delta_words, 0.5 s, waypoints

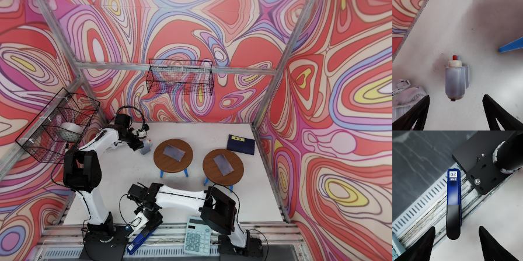R -192 824 169, -29 91 -31, -73 0 68, 67. L -321 787 605, 20 89 42, 63 21 -75, 82. Camera 915, 3 74 67, 100 -4 0

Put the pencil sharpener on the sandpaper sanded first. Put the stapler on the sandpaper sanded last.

R left 22 down 49 near 31 tipnear 1 ccw 2 close 1 L right 5 down 52 away 25 ccw 2 open 1
